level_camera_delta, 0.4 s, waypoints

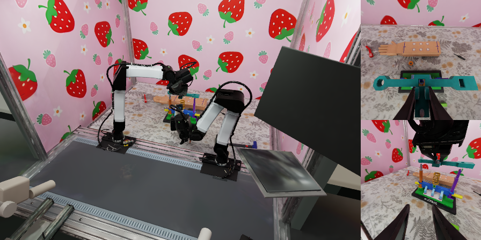R -19 717 1049, -22 9 97, 98 0 22, 45. L 8 651 1214, 21 68 70, 96 -1 -28, 24. Camera 872, 0 58 82, 100 0 0

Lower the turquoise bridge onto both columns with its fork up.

R500500500500500500501 L501506501499500502476
